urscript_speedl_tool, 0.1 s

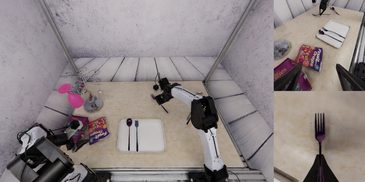R 168 761 556, -20 94 27, 87 4 49, 4. L -293 649 257, 67 57 47, 57 0 -82, 83. Camera 800, 0 75 66, 100 1 0

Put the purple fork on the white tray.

speedl(in_tool([-0.028, -0.125, -0.027, -0.01, 0.01, 0.19]), a=5) # right
rq_move(255) # right
speedl(in_tool([0.000, 0.000, 0.000, 0.00, 0.00, 0.00]), a=5) # left
rq_move(26) # left
